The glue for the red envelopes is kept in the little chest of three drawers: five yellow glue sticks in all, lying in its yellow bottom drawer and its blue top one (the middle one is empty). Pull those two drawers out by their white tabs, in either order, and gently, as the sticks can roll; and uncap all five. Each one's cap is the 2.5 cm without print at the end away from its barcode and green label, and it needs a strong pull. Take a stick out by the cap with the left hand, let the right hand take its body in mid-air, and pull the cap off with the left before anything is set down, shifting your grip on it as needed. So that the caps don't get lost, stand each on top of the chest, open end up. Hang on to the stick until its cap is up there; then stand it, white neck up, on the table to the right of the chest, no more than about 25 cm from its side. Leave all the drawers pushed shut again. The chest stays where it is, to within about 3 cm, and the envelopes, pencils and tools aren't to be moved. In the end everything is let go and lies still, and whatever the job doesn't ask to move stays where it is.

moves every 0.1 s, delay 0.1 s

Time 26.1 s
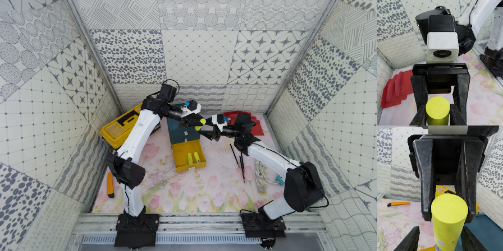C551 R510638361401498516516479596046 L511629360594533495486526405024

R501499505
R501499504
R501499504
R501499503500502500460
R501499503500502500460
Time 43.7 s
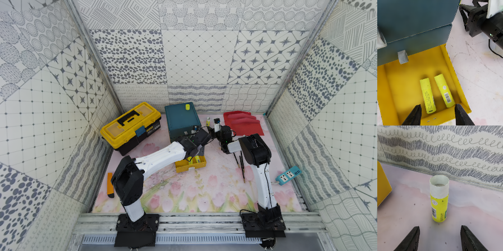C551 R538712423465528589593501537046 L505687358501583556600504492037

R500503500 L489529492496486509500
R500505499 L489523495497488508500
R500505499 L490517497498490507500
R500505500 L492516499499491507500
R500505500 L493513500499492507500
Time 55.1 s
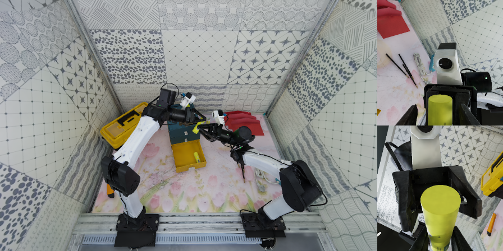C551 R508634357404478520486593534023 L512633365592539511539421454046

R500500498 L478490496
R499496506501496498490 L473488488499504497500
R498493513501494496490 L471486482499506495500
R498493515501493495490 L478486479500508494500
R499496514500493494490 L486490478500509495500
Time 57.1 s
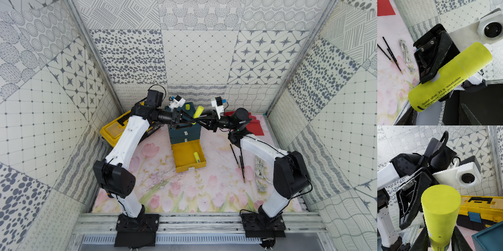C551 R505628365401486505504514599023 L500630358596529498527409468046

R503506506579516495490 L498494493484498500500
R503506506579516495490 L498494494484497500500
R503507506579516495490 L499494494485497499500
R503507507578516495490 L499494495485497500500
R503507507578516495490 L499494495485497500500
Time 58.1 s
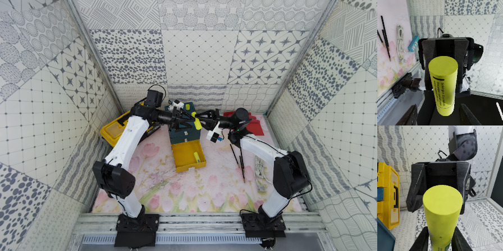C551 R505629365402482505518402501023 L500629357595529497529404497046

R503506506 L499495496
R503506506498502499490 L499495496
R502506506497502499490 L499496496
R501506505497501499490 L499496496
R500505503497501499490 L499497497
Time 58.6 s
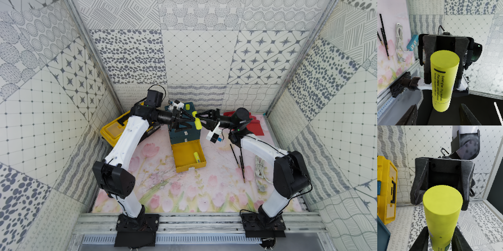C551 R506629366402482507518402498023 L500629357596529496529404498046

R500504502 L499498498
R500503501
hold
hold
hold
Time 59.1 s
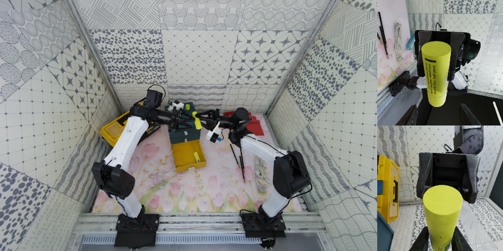C551 R506630367402483508517401500024 L500628356596529495528404498046

hold
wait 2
L509505497501499500500
L519509494501497500500
L523511495501497500500
L525508500502497501500
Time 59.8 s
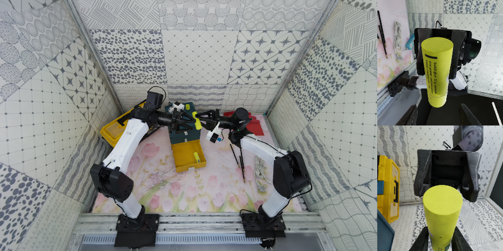C551 R506630367402483508517401500024 L503630352596528495528404500046

L517504508503496501500
L509507510502496501500
L505508509501496502500
L504508507500497502500
L503508506501498502500
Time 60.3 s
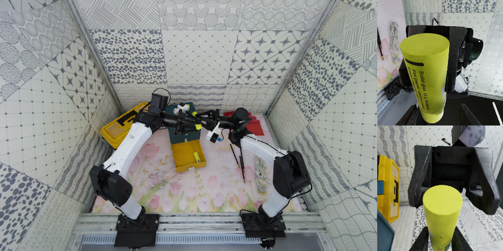C551 R506630367402483508517401500024 L506629353596527497527404499046

L503508505
L503507504500499502460
L503507503500499501460
L502504502500500500474
R499501498 L502502501500500500477
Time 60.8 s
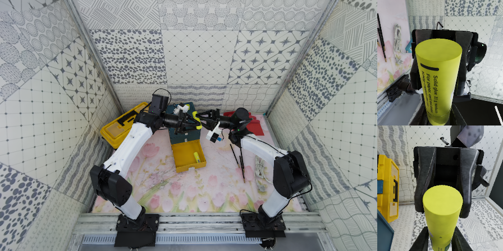C551 R506630367402483509517401499023 L507631354596529499529404498024

R499500498 L501501500500500500477
L501501500500500500477
R499502510 L501500489
R499505521 L501499478
R499506531 L501497468
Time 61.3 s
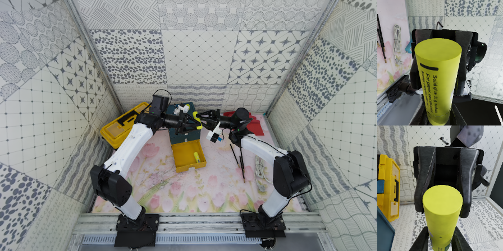C551 R506632368401484506516401500024 L506632355595530501530405499024

R500503539 L502491457
R503501545498506502490 L504486448499507497490
R507502551496510503490 L506484440497511496490
R510506556492514503490 L507483435494515495490
R513508557490517503490 L509484435492518495490
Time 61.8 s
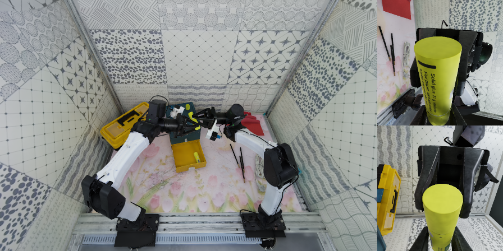C551 R502632370402484490516402492024 L505634353593533517534406497024

R515510557489518502490 L507484435492519495490
R509504534494509502490 L496486465496509496490
R500493518499503502490 L494497481496503499490
R497490512 L496502485495502500490
R498493511 L496501486496501500490
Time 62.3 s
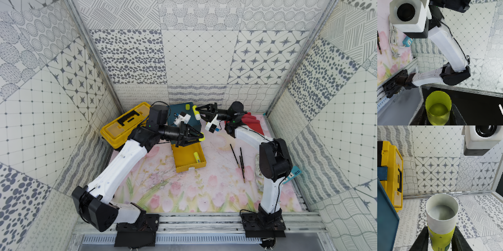C551 R507637386402484507516401500024 L508630337596529500529404496024

R499496512 L497498485497501500490
R499498512 L497496485
R499497508 L497496489
R499496505 L496498494
R500494503 L496499497
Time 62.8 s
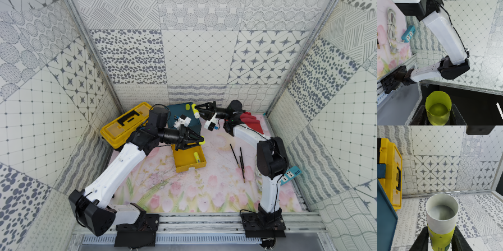C551 R506638388402484507516401500024 L508629333596528499528404496024

R500494503 L496500498
R500494503 L496500498
R500494503 L496500498
R500495502 L497500498
R500498502 L498500498
L498500498
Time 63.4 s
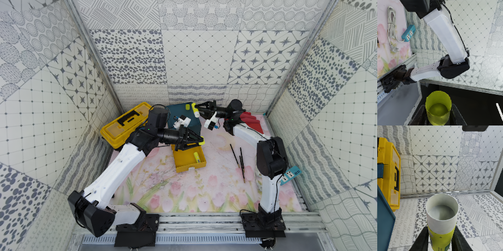C551 R506636388402483507517401500024 L508629332596529498529404497024

hold
hold
hold
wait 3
R505501501495504502490 L500506512508501501490
R509503502489507504490 L500511522516502502490
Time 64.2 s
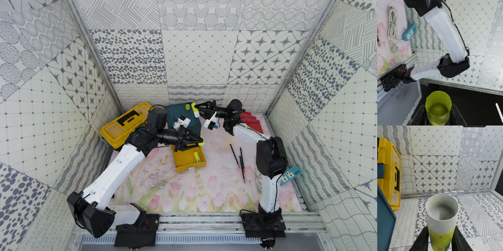C551 R506636389402483508517402501024 L508629332596529498529404497024

R513506503484510505490 L499516534523502503490
R516504502483511506490 L500518541526503504490
R517494500485512508490 L498515544529503503490
R518489499486512509490 L497511544531504503490
R517491500486512509490 L495510546532504503490
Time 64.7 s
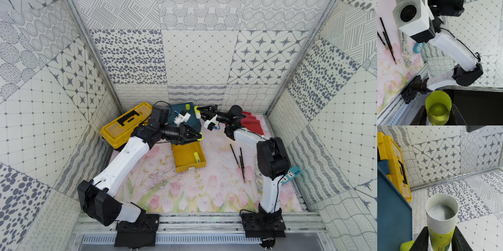C551 R510644392405482525523405522024 L507637345594533504533410473024

R517495501485512509490 L495510548533504504490
R513494500490509506490 L496507535524503503490
R513496501490508506490 L496508535524503503490
R514497501490509507490 L495507538525503504490
R512497499491507506490 L495505535521503503490
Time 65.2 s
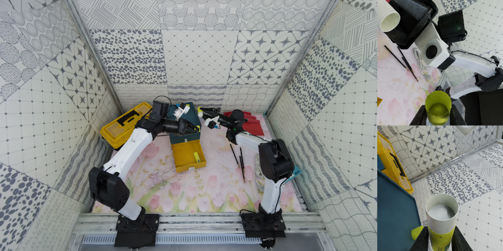C551 R514647394410482540533412535024 L505641359593535511535423447024

R512498499491508506490 L494509540521502504490
R512498500491509506490 L493511541522503505490
R511497499492508506490 L494509537520502504490
R511499500491508506490 L493512540521502505490
R511501501491508507490 L492513542522502505490
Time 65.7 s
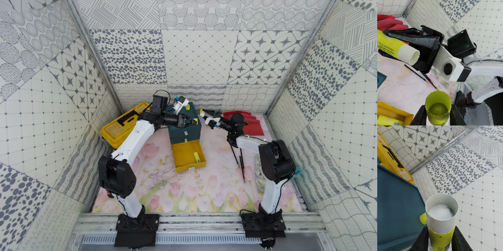C551 R517652397416484552542420544024 L502644372592536517537438430024

R509500499492507506490 L494510539520502504490
R509503500491507506490 L492512542520502505490
R509504501491508506490 L492513544522503506490
R508504500492507506490 L493511541521503505490
R507508501490507506490 L492516541520503506490
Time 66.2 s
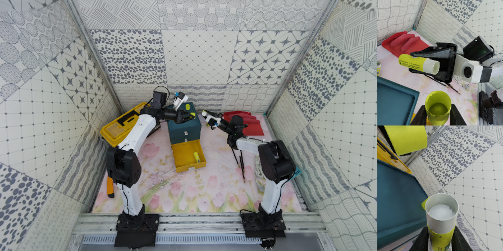C551 R520658400423488563551430549024 L500648387591536523537459417024

R508511503489508507490 L492519542520503507490
R506511502490507506490 L493516538518502506490
R505518503489507506490 L492521539519503507490
R504523504487508506490 L492525540520503508490
R502524503488506505490 L494521535518503507490
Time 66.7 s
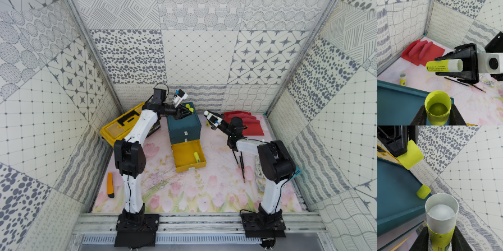C551 R524661404432490572562440550024 L498653400589536528537481409024

R503532505486507505490 L495528532517503508490
R503537507484508506490 L496531530517503508490
R503544509482509507490 L497530524514502506490
R503547510480510508490 L497530518510501504490
R503549510480510508490 L497525512506501502490
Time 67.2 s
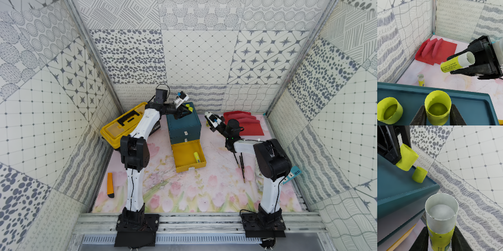C551 R526672408441499581572454552024 L497661408587538531534498406024

R503547510481510509490 L497523510504500501490
R502545510482510509490 L497519509503500501490
R500542510483510510490 L497519508
R499539510484511510490 L497514508
R498538510484511511490 L497513508
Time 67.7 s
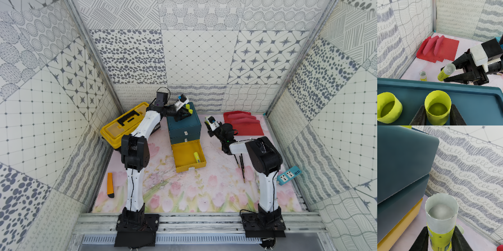C551 R527691413454515587583474549024 L497666408587538531534501406024

R497541509484510511490 L497512508501500500519
R496543507484510511490 L497512507501500500519
R495545504484510511490 L496511507500500500517
R494544502485509511490 L496510506
R494536500490506508490 L494496504
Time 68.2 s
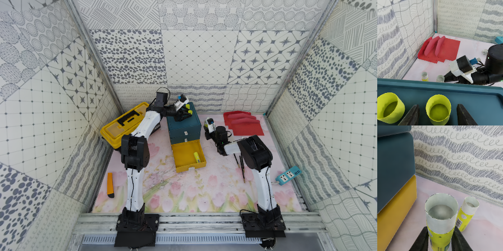C551 R527709416464528589592494539024 L496666409587537532534502406041

R496528499495503506490 L492482502
R496518498498501503490 L492469495497496501495
R495510499 L492463489494492501495
R494505499503498502490 L494466477488486501500
R494508498502498501490 L497459469487482501500
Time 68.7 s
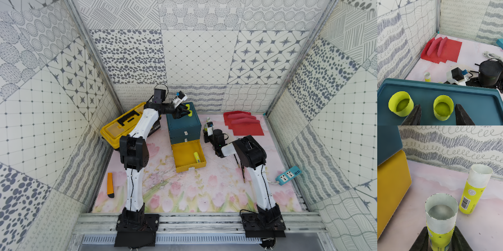C551 R527717417467532589594500535024 L493659408584541536540498408037

R495508496501498501504 L500459462487478501500
R495507496 L505464460487477502500
R495507495499498500523 L507481461486476502500
R495507495499498499523 L506493464485474503500
R496506494499497499515 L504506466484473503500
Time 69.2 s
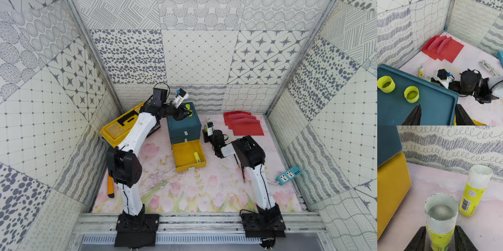C551 R527718417467530589594501534045 L496648390572550548561486422037

R496504492 L504508467486472504500
R500498482 L504512467487472504500
R505493472 L503513469489472504500
R504490474 L499508481493478502500
R502478478503497501500 L497512484493478502500
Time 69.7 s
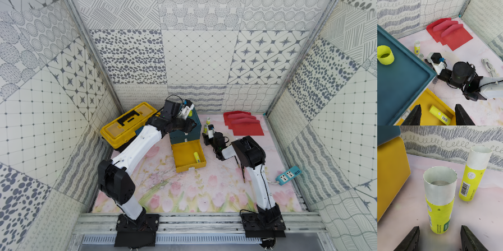C551 R530721411468535588594501534046 L502654374555564554580479443037

R501473481505497501500 L499517482493477503500
R499472483505497502500 L499515484494480503500
R497472490506497502500 L503517482495480502500
R494473496506497502500 L501520483495478502500
R494477497506497501500 L498519485496479502500
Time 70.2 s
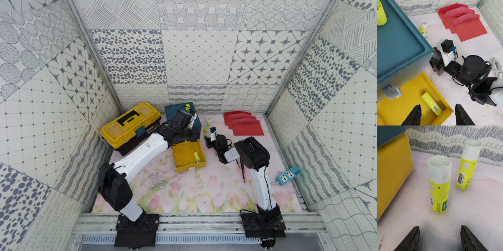C551 R532720407468535588594501534046 L504665366539573556591479464037

R495479496505497501500 L500521487496479502500
R495479496505497501500 L500523489496478502500
R495479496505497501500 L500524491496479502500
R494481498505498501500 L500532492495479503500
R495487499504498501500 L500541495494478505500
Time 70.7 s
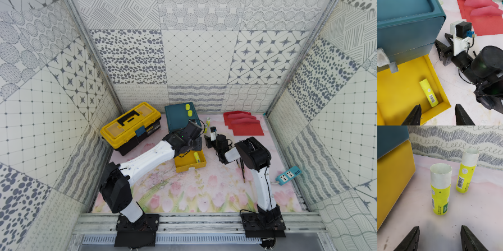C551 R531715406467532589594500535046 L507673359526577558597480484037

R498496499 L499544495494479506500
R500502499 L499547496494480506500
R501503499 L497545498495480506500
R501503500 L497543500495480505500
R501503500 L497531501497485504500
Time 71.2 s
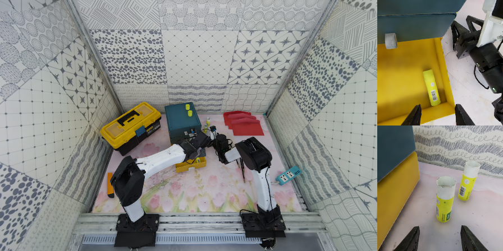C551 R530714406465530589593500536046 L509690357509584554599485507037

R501502500 L496526502498487504500
R501502500 L496520503499488504500
L497521503499489504500
R500502500 L498521503499490504500
R500502500 L499515504500492504500
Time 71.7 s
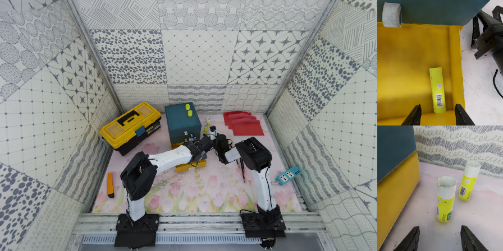C551 R530714406465530589593500537046 L508700357500587550597488520037

R500502500 L500510504501493503500
R500502500 L500507505501494503500
L500507504501494503500
L500508504501495503500
L499509503501495504500
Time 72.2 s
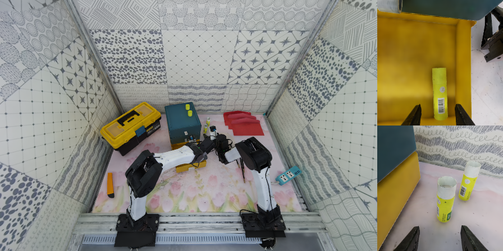C551 R530714406465530589593500537046 L508704357497587549596489525037

L499506503501496504500
L500503503502497504500
L500500503502498503500
L500500502502498503500
L499500502501498503500
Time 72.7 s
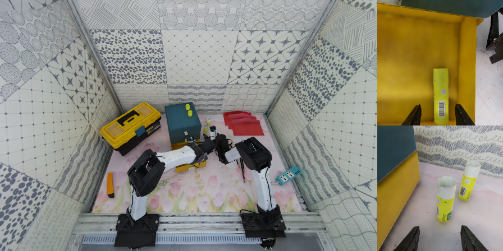C551 R530714406465530589593500537046 L508705358496588548596490527037

L499500502502499503500
L499501501501499503500
L498502500500499503500
L498502500
L498501500
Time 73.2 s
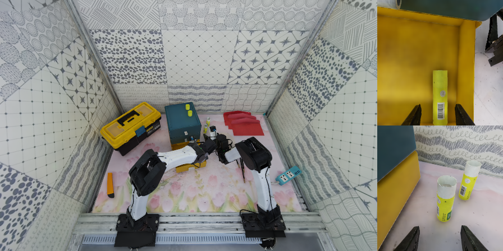C551 R530714406465530589593500537046 L509706358493587549595492529037

hold
hold
hold
hold
L501508507500504498500
L501517513499508496500
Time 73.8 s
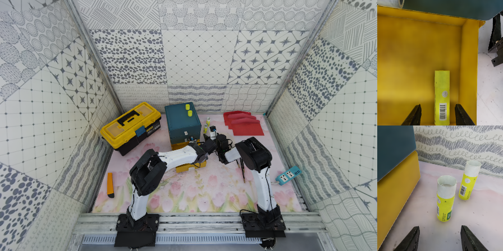C551 R530714406465530589593500537046 L509706358492587549596492529037

L502525517498510495500
L500532518497511495500
L503530515498509495500
L507526511498508496500
L509520509499506496500
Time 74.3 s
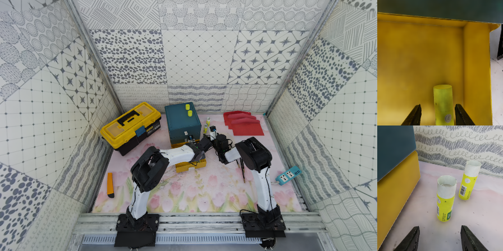C551 R530714406465530589593500537046 L508714364499588548597490522037

L508518508499505497500
L505512507500503497500
L503506505500502497500
L503502504500502497500
L502502503500502497500
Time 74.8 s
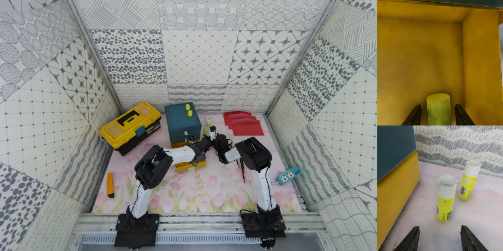C551 R530714406465530589593500537046 L509718366500588548597489519037

L502502502499502497500
L501503502499502497500
L500503501499502498463
L500503499499501499463
L500503498499501500476
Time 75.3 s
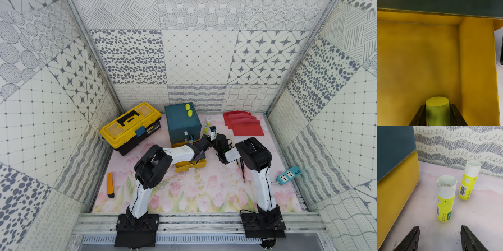C551 R530714406465530589593500537046 L509718367503587548597486518025

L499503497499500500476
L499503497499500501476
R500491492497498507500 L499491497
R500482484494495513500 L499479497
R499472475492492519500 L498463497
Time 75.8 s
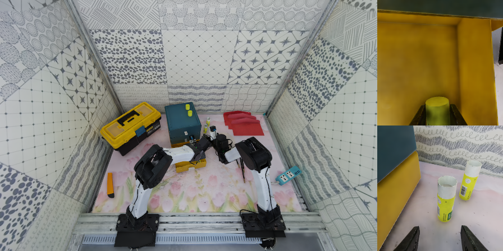C551 R530715405463531587592504538046 L509718367503588548597487518025

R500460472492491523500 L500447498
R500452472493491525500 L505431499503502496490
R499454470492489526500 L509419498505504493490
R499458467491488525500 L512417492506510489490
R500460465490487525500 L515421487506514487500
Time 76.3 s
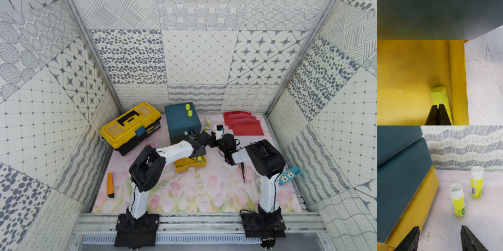C551 R531700395446527580583532545046 L510701366507588548598484515000

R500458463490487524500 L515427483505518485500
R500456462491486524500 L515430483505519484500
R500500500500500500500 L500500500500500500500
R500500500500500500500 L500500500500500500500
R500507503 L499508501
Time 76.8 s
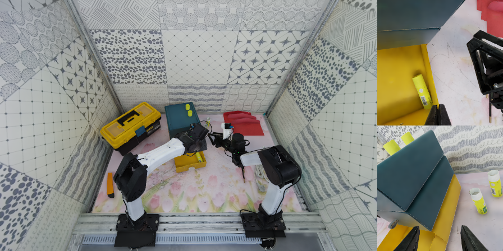C551 R532692390436521574572549548046 L513688363523585547596473502000

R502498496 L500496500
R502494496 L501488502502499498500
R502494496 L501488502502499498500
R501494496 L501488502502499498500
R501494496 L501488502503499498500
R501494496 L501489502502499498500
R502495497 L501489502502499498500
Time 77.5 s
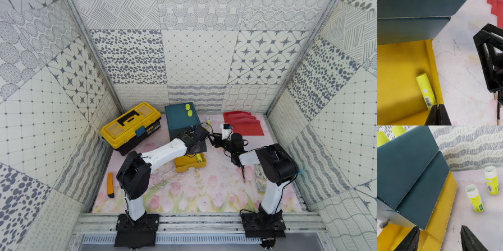C551 R532692389436522574573549548046 L512690362522586546597475502000

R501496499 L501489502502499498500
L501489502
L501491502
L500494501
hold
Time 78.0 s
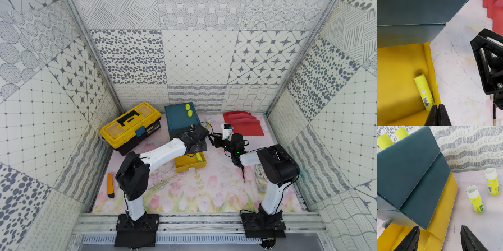C551 R532692388436522574572549548046 L513687363523585548596473502000

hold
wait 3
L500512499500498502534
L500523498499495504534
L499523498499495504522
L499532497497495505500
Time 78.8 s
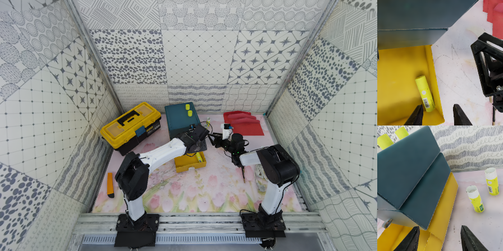C551 R532692388436522574572549548046 L512687363521584550596473506033

L500538496496495505500
L500542496496495506500
L500537496496497505500
L500533497497497505500
L500529498497497504500
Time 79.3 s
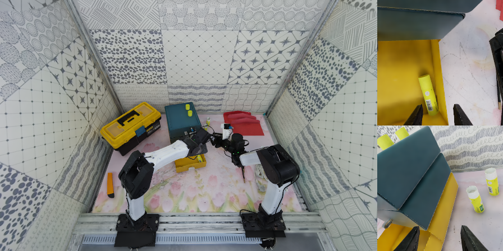C551 R532691388436521574572549548046 L512693362516586549597476511034

L500530497497497504500
L500532496497498504500
L499532495497498505500
L499532495497498505500
L499530496496498505500
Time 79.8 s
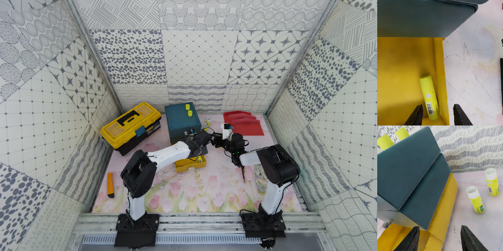C551 R532691388436521574572549548046 L512696362513586549596477514034

L499528496496499504500
L498525496497499504500
L498522496497500504500
L498521496497500504500
L498521496497500504500
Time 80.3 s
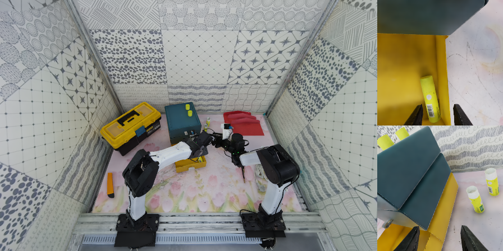C551 R532691388436521574572549548046 L512698362512586549596478516034

L499521496497500504500
L499519496497501503500
L499513496
L499505498
hold
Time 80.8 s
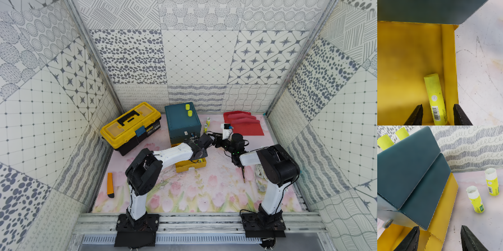C551 R532691388436521574572549548046 L512704361509588546597482516034

L502498501
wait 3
L500507503500500502500
L499516506500501503500
L498524509499501504500
L497527511499501505500
